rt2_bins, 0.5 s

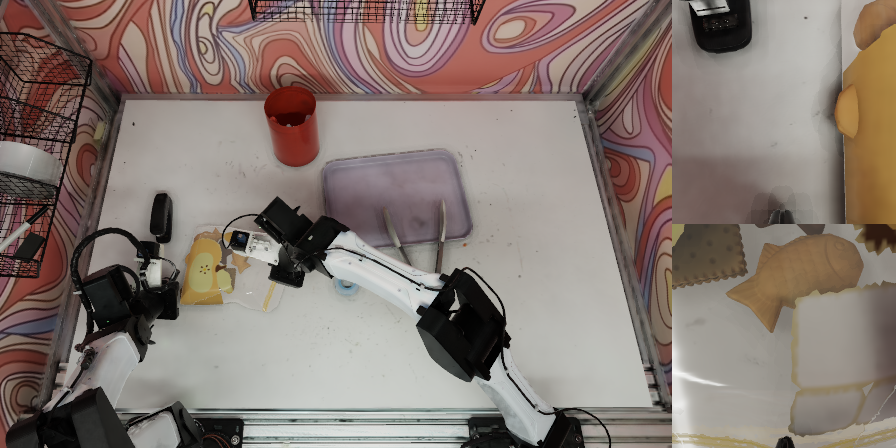R 317 153 28, 10 42 -90, 98 -20 2, 0. L 285 375 14, 63 -4 -78, -6 -100 -1, 0. Camera 34 34 906, 39 0 -92, 0 -100 0

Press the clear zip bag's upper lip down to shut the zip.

0 128 129 128 128 128 128 255 124 114 128 128 128 130 255
